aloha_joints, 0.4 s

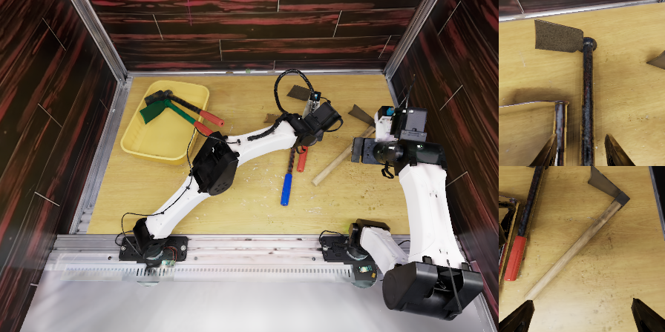R joints -10 51 50 -54 -3 -4, 236 -333 181, 57 -4 -82, -8 -100 0, 89. L joints -59 146 131 -36 -33 -33, 401 -186 94, 74 -18 -65, -24 -97 0, 45. Camera -169 -1 829, 48 2 -88, 0 -100 -2
[-1.030, 2.543, 2.291, -0.621, -0.579, -0.578, 0.50, -0.173, 0.889, 0.881, -0.950, -0.054, -0.073, 1.00]

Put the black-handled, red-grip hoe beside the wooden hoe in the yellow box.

[-1.043, 2.624, 2.361, -0.592, -0.596, -0.552, 0.51, -0.173, 0.889, 0.881, -0.950, -0.054, -0.073, 1.00]
